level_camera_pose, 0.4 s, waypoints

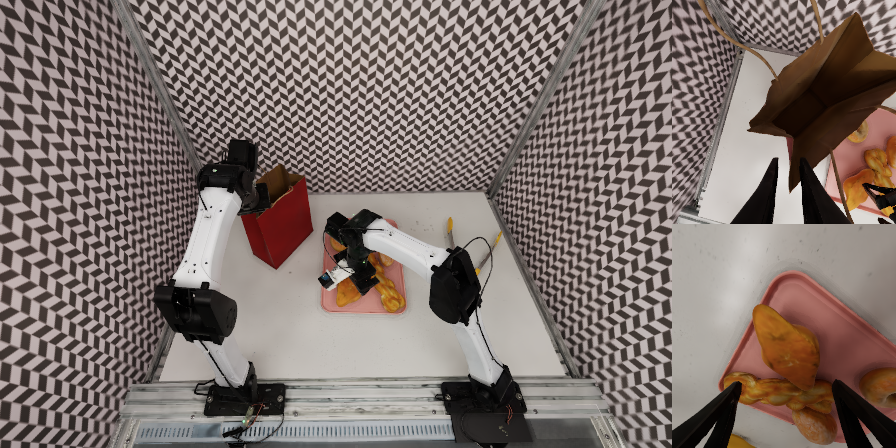R 45 789 425, -4 100 -6, -53 3 85, 94. L -231 590 545, -12 85 51, 97 1 22, 20. Camera 879, -1 78 63, 100 1 0
R511697356496600494447503585094 L442647386488585551597501522020

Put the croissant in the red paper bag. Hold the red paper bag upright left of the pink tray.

R509713356494600495444501583094 L442653388488584552598500521019
